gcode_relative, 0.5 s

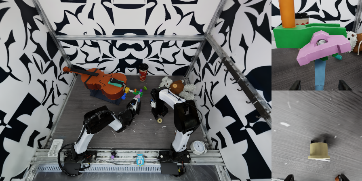R 253 -229 71, -24 -12 -96, 45 -90 0, 53. L 364 -63 117, 92 -39 2, -39 -92 -1, 45. Camera -137 -39 897, 61 -1 -79, 0 -100 1

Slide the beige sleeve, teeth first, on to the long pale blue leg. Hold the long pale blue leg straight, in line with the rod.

T1 G91 G1 X-4.8 Y-6.5 Z-23.0 A0.0 B0.0 C0.0 S53.1
T2 G91 G1 X8.4 Y-4.8 Z0.8 A0.1 B0.8 C1.0 S45.5
